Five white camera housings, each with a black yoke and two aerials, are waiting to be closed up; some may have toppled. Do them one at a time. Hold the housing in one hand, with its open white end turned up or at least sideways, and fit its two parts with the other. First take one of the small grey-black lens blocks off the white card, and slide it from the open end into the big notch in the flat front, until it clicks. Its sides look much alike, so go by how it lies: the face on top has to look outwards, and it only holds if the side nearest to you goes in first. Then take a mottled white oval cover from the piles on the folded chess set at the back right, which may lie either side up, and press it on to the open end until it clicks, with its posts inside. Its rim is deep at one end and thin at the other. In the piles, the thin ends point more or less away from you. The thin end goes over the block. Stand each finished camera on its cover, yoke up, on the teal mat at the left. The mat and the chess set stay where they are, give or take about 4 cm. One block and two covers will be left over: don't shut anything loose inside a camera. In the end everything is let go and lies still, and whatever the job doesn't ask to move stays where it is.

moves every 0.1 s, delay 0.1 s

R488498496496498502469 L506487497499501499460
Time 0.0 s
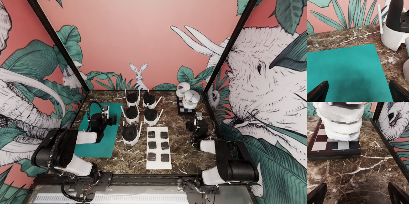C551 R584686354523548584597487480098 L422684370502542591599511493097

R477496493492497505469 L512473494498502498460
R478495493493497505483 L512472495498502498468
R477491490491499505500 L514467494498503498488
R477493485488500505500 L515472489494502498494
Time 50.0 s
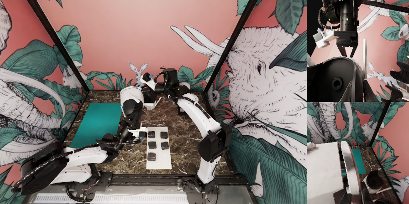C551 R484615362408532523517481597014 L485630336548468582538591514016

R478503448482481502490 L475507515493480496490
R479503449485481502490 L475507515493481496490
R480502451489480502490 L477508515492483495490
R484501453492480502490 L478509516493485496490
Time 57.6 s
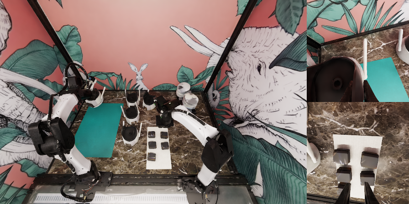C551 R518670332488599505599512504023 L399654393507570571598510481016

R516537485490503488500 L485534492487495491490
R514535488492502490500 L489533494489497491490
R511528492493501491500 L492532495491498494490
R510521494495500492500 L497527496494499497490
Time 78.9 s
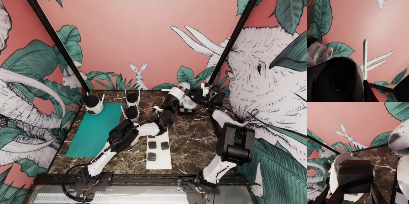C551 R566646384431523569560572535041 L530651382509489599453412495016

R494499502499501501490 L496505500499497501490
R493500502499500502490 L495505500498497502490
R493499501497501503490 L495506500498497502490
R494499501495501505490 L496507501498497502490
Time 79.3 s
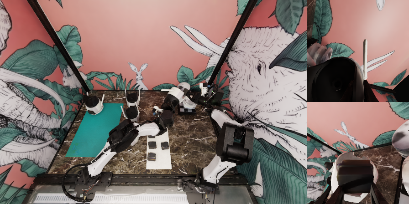C551 R564646384430523568559573535041 L530651382508490599453412495016

R494500501493502507490 L496508500498497502490
R494501500491503509490 L496508500498497502490
R494501500489503511490 L496508500498497502490
R493502500488503511490 L497507500498497502490
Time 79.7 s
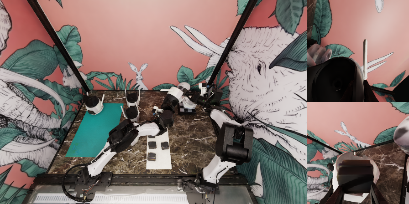C551 R562646385430523567555578530041 L529651382506490599452413494016

R493502499488503511490 L497507500498498502490
R493503499488503511490 L497507500498498502490
R492502500489503510490 L498506500499498501490
R492503501490503508490 L499505499
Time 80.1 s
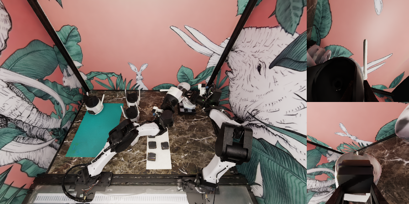C551 R560647385429523567547586521041 L528651382504490599451413493016

R491503500493502505490 L498504499499498501490
R491504500495501503490 L496504499499498501490
R492503499496500502490 L496504500500497501490
R492504498497499501490 L495503500500497500490
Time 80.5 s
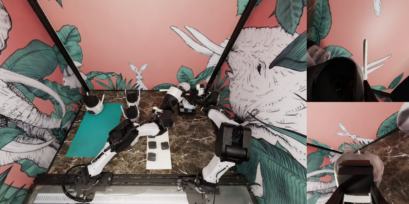C551 R558647384428524566544589515041 L527651381503490599450414493016

R491504497497499500490 L494503500500496500490
R490505497497498500490 L493503500500496500490
R492504497 L495503500500497501490
R494503498 L498503500
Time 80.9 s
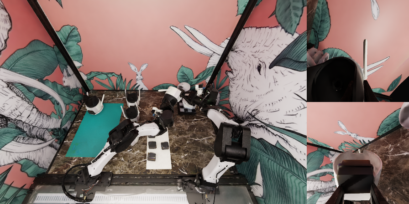C551 R556648384428525565543589515041 L526651381499490600449414491016

R495503498 L499503500
R496503498 L500503500
R496504498 L500503500
R496504498 L500503500
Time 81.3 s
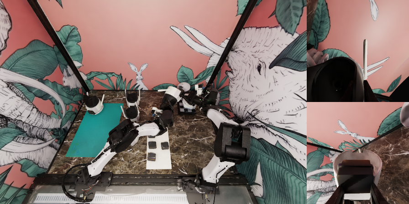C551 R555648384428525564543589515041 L525651381498490599450414490016

R496503498 L500503500
R497503498 L500503500
R498502498 L500503500
R499502498 L501503500
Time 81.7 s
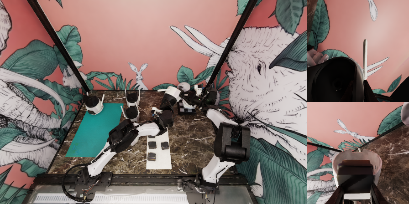C551 R555648384427525564544589514041 L525651381497490599451414490016

R499502498 L501503500
R500502499 L501503500
R500502499 L501503501
L502503501
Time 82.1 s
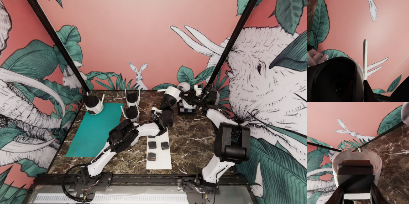C551 R555648384427526564544589514041 L525651381497490599450414490016

L502502501
L502502501
L502502501
L502502500
L501502501
L501502501
L502502500
R500501498 L501502500
R499500498500499500490 L500501501500500499490
R497502496500498501490 L501500500
R495503495499497502490 L502498500501501498490
R493504493498496502490 L504496500501502498490
R490505492497495503490 L505495499501503497490
R488506490496494503490 L506493499502503497490
